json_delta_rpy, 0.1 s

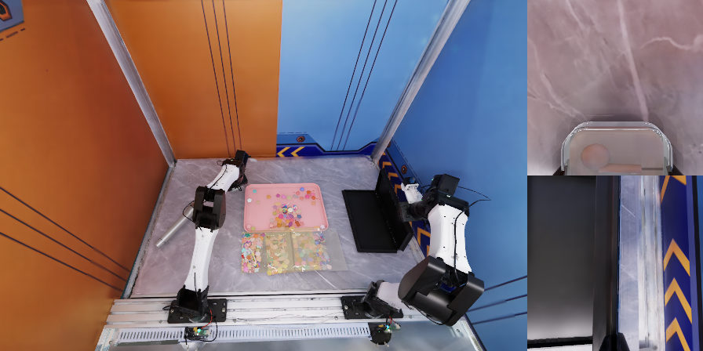R 273 -460 183, 46 -16 -87, -4 -99 16, 2. L 557 215 14, 36 20 -91, 48 -88 -1, 56. Camera -142 63 887, 66 0 -75, -2 -100 -2

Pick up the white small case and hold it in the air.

{"right": {"position": {"x": 0.0, "y": -2.8, "z": -0.1}, "rotation": {"roll": 0.5, "pitch": -0.1, "yaw": 0.0}, "grip": 0.00}, "left": {"grip": 0.55}}
